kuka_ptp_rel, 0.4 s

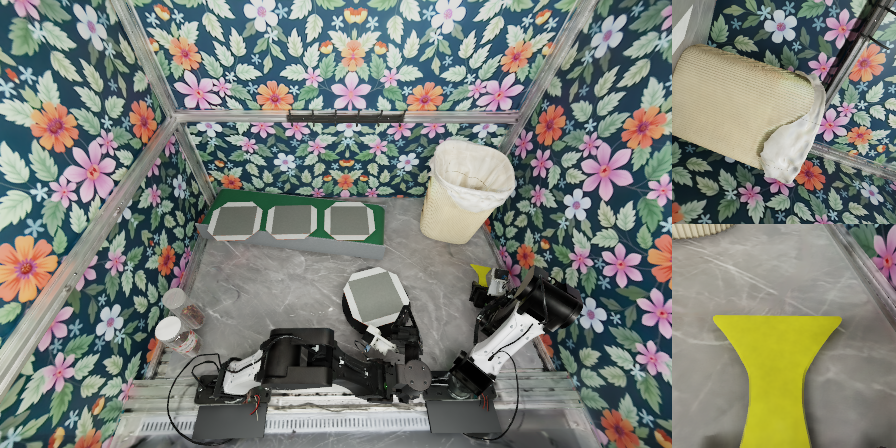R joints -45 112 16 66 -27 -16, 298 -495 14, 86 -22 -45, -24 -97 2, 70. L joints -94 126 70 55 -83 -113, 142 -162 173, 98 -19 0, 7 35 93, 40. Camera -146 42 898, 64 -2 -77, -2 -100 1

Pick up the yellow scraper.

R: PTP_REL {A1 -0.15, A2 0.30, A3 0.24, A4 1.20, A5 0.08, A6 -0.07}
R: GRIP(65.7)
L: GRIP(39.6)
